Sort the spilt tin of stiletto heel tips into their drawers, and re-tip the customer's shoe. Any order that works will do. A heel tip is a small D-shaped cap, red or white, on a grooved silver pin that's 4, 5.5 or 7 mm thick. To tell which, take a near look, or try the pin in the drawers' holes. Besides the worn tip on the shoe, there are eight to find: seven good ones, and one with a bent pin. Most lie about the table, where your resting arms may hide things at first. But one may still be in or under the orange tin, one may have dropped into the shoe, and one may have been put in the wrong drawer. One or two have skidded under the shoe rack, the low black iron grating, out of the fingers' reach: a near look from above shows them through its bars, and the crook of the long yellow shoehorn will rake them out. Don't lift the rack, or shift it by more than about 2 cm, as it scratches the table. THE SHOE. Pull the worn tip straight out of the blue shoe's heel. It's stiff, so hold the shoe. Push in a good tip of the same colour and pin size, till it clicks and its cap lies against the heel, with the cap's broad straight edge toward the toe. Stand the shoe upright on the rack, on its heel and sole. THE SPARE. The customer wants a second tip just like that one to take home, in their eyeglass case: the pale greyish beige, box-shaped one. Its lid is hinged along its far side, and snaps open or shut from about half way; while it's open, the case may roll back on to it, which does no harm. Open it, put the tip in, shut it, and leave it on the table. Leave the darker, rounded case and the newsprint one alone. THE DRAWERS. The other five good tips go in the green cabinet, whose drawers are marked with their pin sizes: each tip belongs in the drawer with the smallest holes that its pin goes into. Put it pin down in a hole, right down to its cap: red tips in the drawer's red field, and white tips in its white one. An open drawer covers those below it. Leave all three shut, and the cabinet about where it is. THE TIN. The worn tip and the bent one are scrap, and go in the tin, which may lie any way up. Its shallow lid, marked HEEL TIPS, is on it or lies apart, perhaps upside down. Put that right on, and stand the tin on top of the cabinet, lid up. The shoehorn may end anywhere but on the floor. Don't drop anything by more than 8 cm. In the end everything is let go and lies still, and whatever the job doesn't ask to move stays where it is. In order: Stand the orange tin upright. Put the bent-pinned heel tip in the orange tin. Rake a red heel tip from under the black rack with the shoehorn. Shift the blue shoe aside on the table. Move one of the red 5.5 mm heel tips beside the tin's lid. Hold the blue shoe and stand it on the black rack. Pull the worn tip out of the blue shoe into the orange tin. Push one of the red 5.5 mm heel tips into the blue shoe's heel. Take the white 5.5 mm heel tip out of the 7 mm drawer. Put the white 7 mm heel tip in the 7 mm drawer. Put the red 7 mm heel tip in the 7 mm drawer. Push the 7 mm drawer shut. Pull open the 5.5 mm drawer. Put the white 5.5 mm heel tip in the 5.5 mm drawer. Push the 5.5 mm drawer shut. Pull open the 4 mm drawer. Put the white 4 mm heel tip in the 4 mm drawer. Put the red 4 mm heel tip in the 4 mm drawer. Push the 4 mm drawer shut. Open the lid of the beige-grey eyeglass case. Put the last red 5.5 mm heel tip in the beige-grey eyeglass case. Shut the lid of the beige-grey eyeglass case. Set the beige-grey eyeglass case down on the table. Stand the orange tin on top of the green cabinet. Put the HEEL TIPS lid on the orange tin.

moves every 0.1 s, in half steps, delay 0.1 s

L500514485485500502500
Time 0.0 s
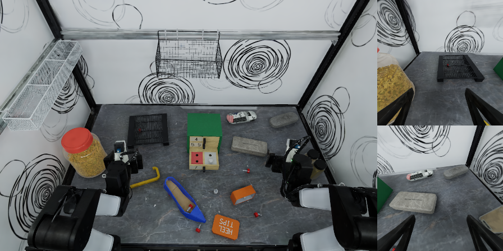C549 R594690376509538592599507487093 L433684376486522596599506513093

L500526473470500504500
R499512477483500501500 L504518457461504505500
R497522453464500502500 L508510450455506504500
R485498431454494501500 L523492436445514503500
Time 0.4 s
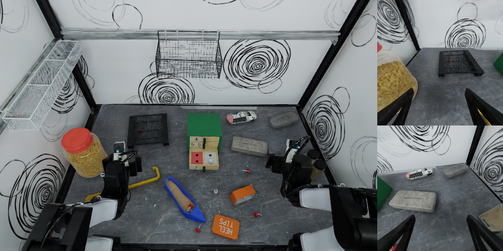C549 R594691375509542590599507487093 L432683372486530594599509512093

R475474422451490498500 L535480423436520504500
R449444410443478494500 L553464413429528502500
R428436398436470492500 L561462405423532500500
R411432391430462490500 L564468404420534502500
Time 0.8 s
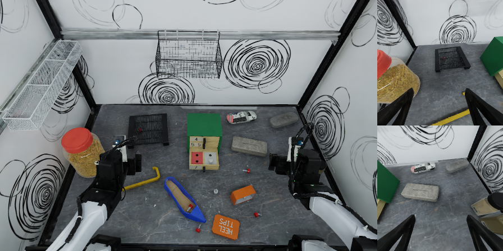C549 R589679367505554584600503492093 L438669365494546589599511501093

R410434388429462487500 L562470403423534500500
R413438393431462486500 L559472407425532501500
R419436401436464485500 L557466413429532500500
R431440417446470486500 L555464427437528500500
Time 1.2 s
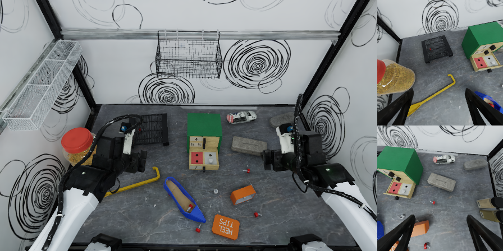C549 R572660357489572569599500516093 L449655356509568572598508480093

R437442431454474486500 L550462436448526499500
R448448456471480492500 L541462460465518498500
R458450479487486496500 L533458480482512497500
R481472488492494498500 L520476489488508499500
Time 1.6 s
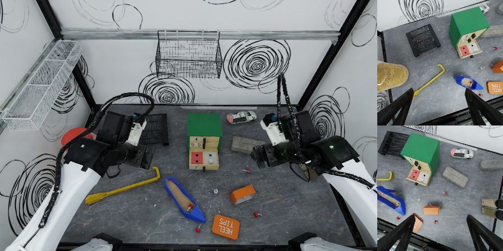C549 R559648351482583553595500533093 L457647352517582555594503467093

R495484490 L512492489492504500500
R503496490 L504500487492502500500
R502496492 L503498488
R501492496 L504496493
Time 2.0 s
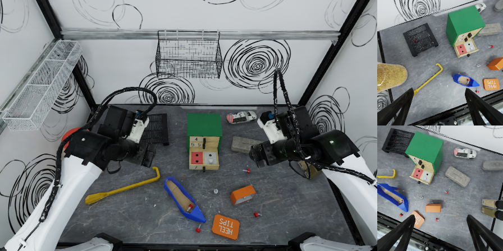C549 R558646350481584551594500535093 L458646351518584552594502465093

R501492498 L504494495
R501492498 L505494497
R501496498 L503498497
hold
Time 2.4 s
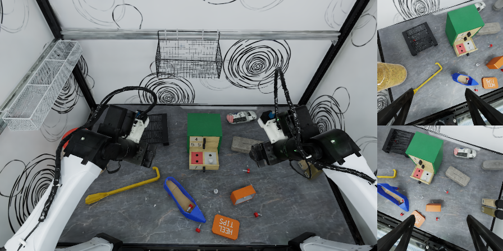C549 R558646350481584551594500534093 L459645351519584551593501464093

hold
hold
hold
R493506502513506504500
R487516502524512509500
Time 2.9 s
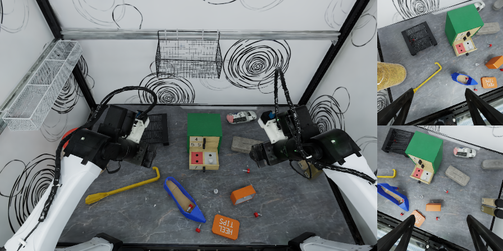C549 R558645349482584551594500534093 L459645350519584551593500464093

R483546480530514513500
R485562466531516515500
R487580459533516516500
R491588460533516516500
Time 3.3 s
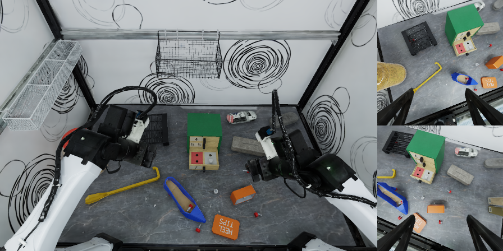C549 R555656342480578559595500532093 L459645350519584551593500464093

R494600465532514518500
R494604469532512520500
R489608480528508519500
R484608489524502517500
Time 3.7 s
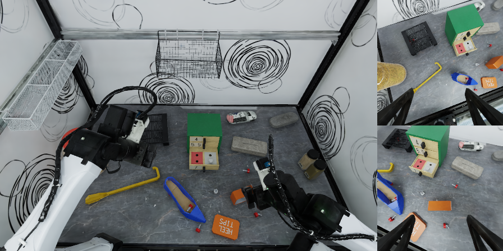C549 R553676331476570567595501533093 L459645350519584551593500464093

R495600503515502506500
R506590508505504497500
R504546514504504499500
R500518515506504502500
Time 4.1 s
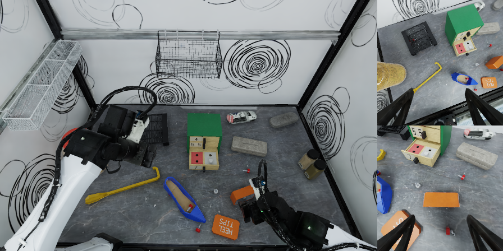C549 R554694329476569568594499534093 L459645350519584551593500464093

R499502512507502504500
R502502509505502504500
R505506506
R505508504
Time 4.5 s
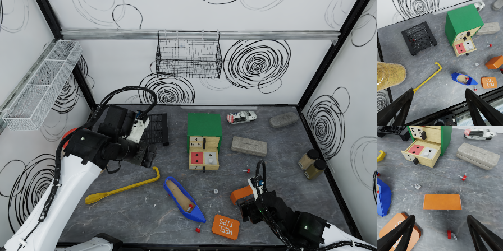C549 R553694330475567570594500533093 L459645350519584551593500464093

R503508503
R503504503
hold
hold
